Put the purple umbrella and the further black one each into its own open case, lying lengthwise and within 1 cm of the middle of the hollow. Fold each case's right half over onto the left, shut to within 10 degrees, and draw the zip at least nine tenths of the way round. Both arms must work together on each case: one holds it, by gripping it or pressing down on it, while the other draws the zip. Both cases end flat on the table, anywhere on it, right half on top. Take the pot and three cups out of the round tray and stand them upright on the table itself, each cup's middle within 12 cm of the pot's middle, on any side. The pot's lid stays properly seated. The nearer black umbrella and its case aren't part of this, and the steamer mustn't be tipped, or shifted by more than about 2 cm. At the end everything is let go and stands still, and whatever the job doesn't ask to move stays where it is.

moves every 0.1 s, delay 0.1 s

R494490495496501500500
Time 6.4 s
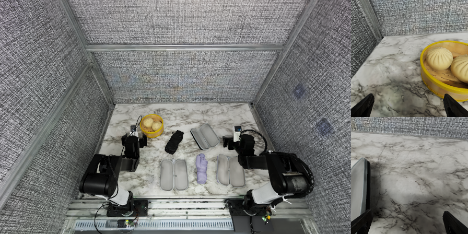C550 R587706382493546588600499508093 L435698381479534591597515517093

R489480490493501500500
R475470478485503501500
R466465471479505502500
R457484456467508502500
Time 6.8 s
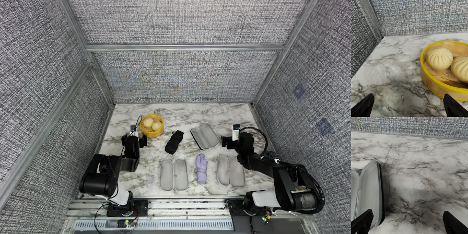C550 R580698379491550586599500510093 L435698381479534591597515517093

R458508443457511501500
R461527433451513499495
R465530429449515497495
R467525429451516496495
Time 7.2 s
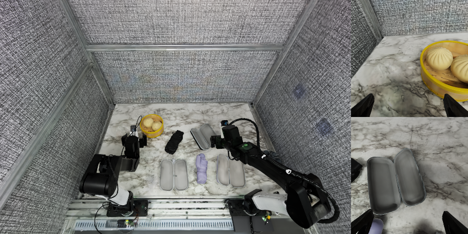C550 R560692366489575566599507509090 L435698381479534591597515517093

R466518430453516496500
R468521432457515496500
R467526434459514497500
R475530444466512497500
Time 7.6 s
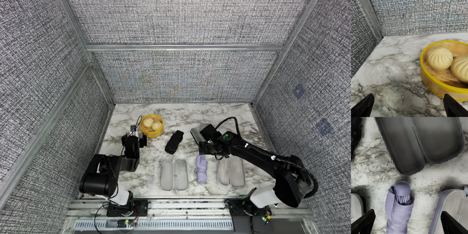C550 R544698349495595529600506497087 L435698381479534591597515517093

R481527455472510497500
R491515472483508499500
R496504484490506500500
R499497492495504500500
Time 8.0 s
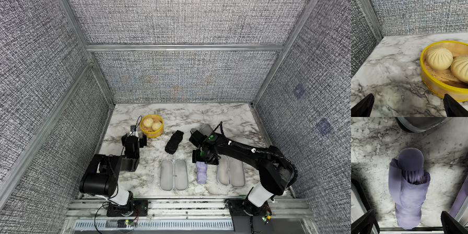C550 R537707337499600505599502488087 L435698381479534591597515517093

R501496494496502499500
R501496495497501498500
R502496495497501498500
R502498496
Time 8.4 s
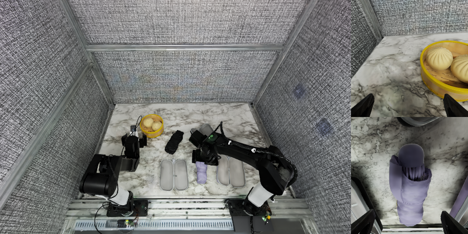C550 R537706337498600504599502486087 L435698381479534591597515517093

R502500496
R501501497
hold
hold
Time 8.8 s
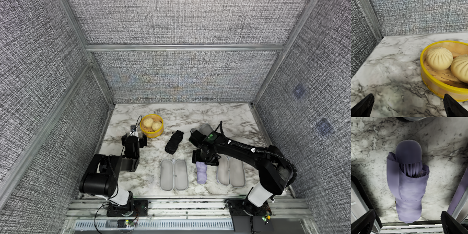C550 R538706335500600501599500485087 L435698381479534591597515517093

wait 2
R499507501
R499513502
R499523502501499500500
R500532500
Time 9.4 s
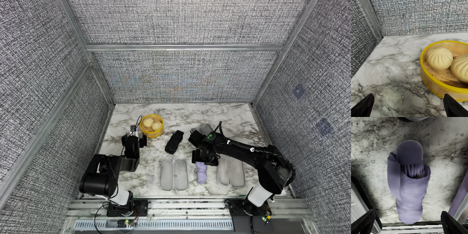C550 R537707336500600501599501485087 L435698381479534591597515517093

R501534499
R500531500
R499526502
R500525502
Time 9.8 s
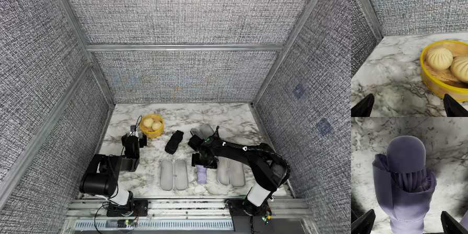C550 R538716335501600500599499486087 L435698381479534591597515517093

R500522501
R501519500
R500513501
R501509501
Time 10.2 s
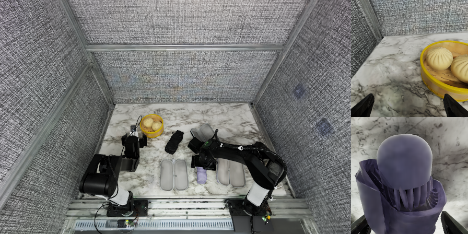C550 R537722335500600501599500486087 L435698381479534591597515517093

R502507500
R503506499
R504506498500499500495
R504506497500499499495
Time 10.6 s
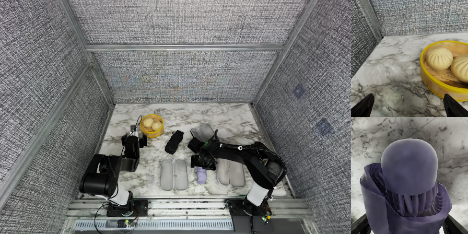C550 R537722336499600502599501486086 L435698381479534591597515517093

R504504498500499499492
R501502500500499500492
R500501501500499500492
R501500500500499500492
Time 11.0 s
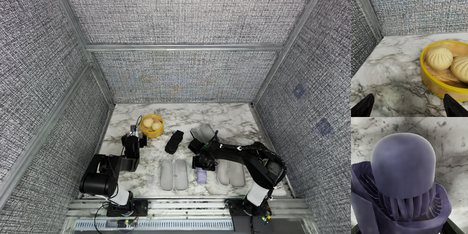C550 R538723335499600502599501486076 L435698381479534591597515517093

R501500500500500500492
R501500500500500500492
R501500500500500500492
R501500500500500500492
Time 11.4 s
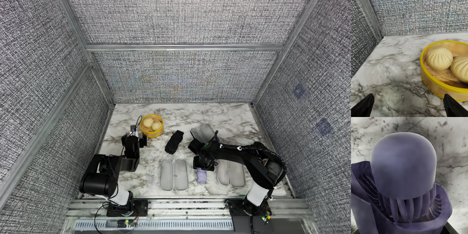C550 R538724335500600502599501487065 L435698381479534591597515517093

R500500500500500500492
R500499500500500500492
R500499500500500500492
R500499500500500500492
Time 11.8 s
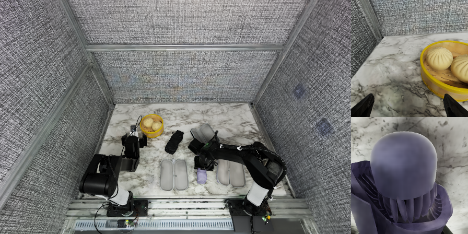C550 R538724335500600502599501487056 L435698381479534591597515517093

R500499500500500500492
R500499500500500500492
R500499500500500500492
R500499500500500500495
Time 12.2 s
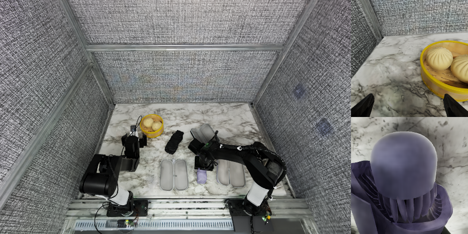C550 R538724335499600502599501487053 L435698381479534591597515517093

R500499500500500500506
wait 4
R500488500
R500476500
R500453500
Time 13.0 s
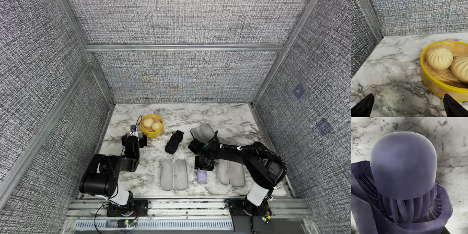C550 R538723334500600501599500487053 L435698381479534591597515517093

R498432502
R508423502503501504500
R523426498502501505500
R552454490500503506500
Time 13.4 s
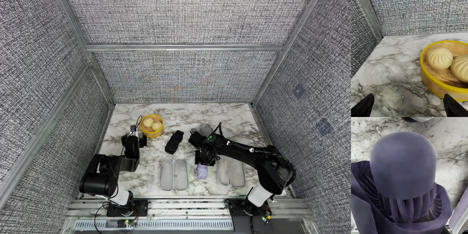C550 R537705336497600504599503487053 L435698381479534591597515517093

R571478487498503509500
R575501486499502511500
R568513486499500511500
R539517493501495510500
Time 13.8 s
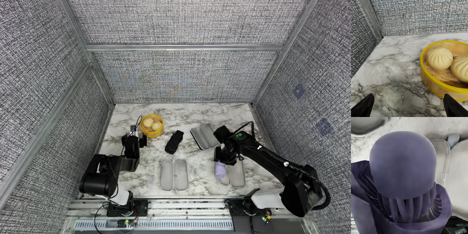C550 R562699333491599504596510476053 L435698381479534591597515517093

R517518499503493509500
R498510504504491508500
R492503508505494507500
R491496510506496506500
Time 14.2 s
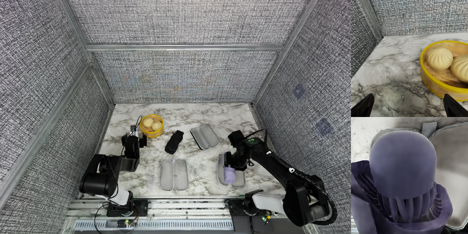C550 R571705329486599500597513478053 L435698381479534591597515517093

R493496509505498505500
R494496507504499504500
R494496506504499504500
R495497505503500503500
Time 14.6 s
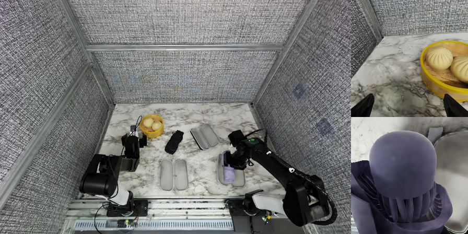C550 R570705331484599502597516480053 L435698381479534591597515517093

R497497504502500502500
R498499502
hold
hold
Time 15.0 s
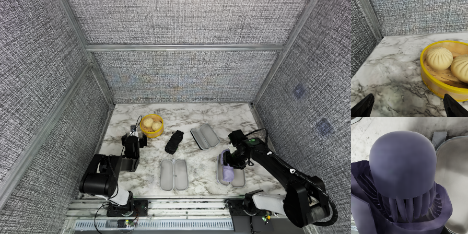C550 R569704332482598504596519481053 L435698381479534591597515517093

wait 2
R500506500
R500512500
R499524500
R499533499
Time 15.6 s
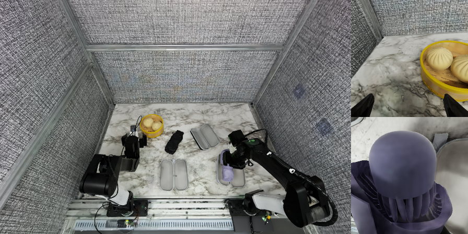C550 R569706332481598505596519481053 L435698381479534591597515517093

R498534500499501498500
R496530503500501496500
R494525507501501494500
R495523508501501492500
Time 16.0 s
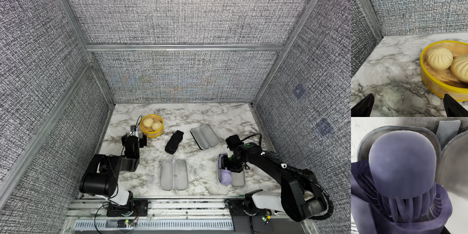C550 R568715331483599502597517481053 L435698381479534591597515517093

R498521506500502492500
R500518504500502492500
R503512502500502494500
R504508501500502495500
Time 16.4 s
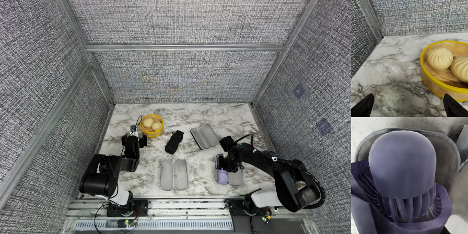C550 R566720332487599502598513482053 L435698381479534591597515517093

R505506499500502496500
R505506498499502496500
R505506497499501496500
R505505497499501496500
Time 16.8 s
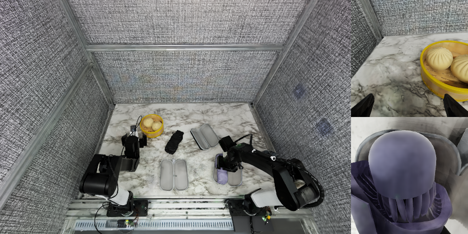C550 R566721333488599503597512481053 L435698381479534591597515517093

R504505496499501497500
R504504496
R503503497
R503502498
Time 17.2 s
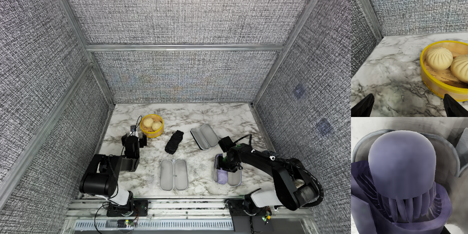C550 R566721333490599504597511481053 L435698381479534591597515517093

R503502498
R503501498
R503501497
R503501498
R502501498
R502501498
R502501498
R502501498
R501501498
R501501497
R501501498
R501501498
R501500498
R501500498
R501500498
R500500498
R500500498499500500514
R500500498499500500508
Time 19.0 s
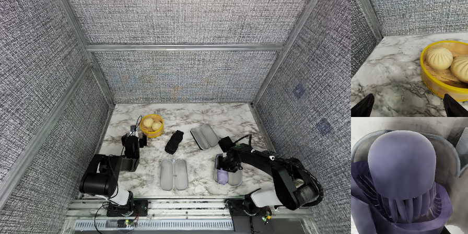C550 R567722333491599504598510480055 L435698381479534591597515517093

hold
hold
hold
hold
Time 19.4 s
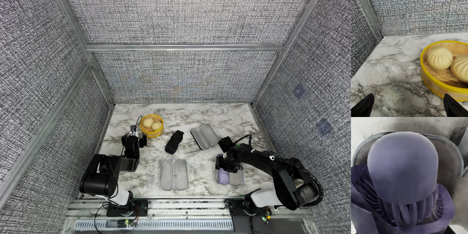C550 R567722333491600503598509480061 L435698381479534591597515517093

hold
R498493501
R498486502
R498469504
R498453507
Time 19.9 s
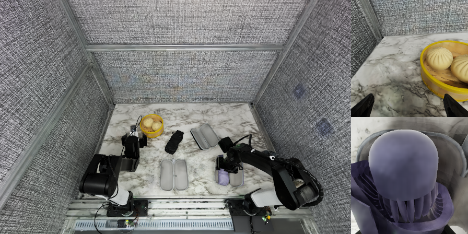C550 R568721331493600500598507480061 L435698381479534591597515517093

R506434507505500502495
R515423503505499501495
R527437497503499499492
R532455493501498498492
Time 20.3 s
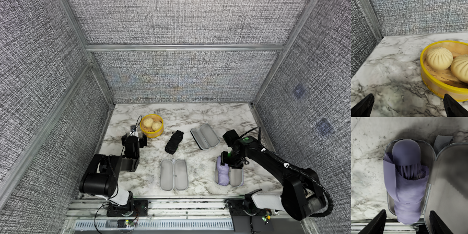C550 R571703332493600502597507478056 L435698381479534591597515517093

R522477493500497498492
R510486498501495499492
R499487506505495501492
R496488512507496502494
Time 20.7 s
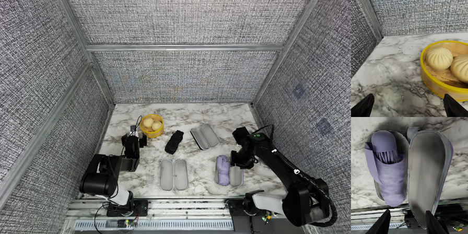C550 R579698327497600495597502477045 L435698381479534591597515517093

R495488515508498503500
R495488516509498503500
R495490514508499503500
R496494510506499502500
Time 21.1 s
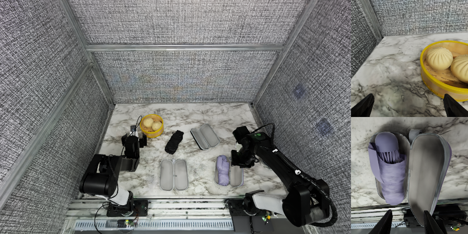C550 R579696328496600498598503480041 L435698381479534591597515517093

R497497507504500502500
R498499504
R498499502
hold
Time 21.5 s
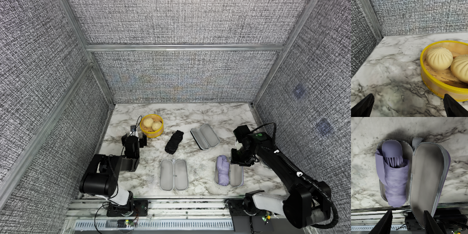C550 R578695330495600502598505480041 L435698381479535591597515517093

hold
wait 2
R511499496500501504495
R522499493501502508495
R542499485502503516492
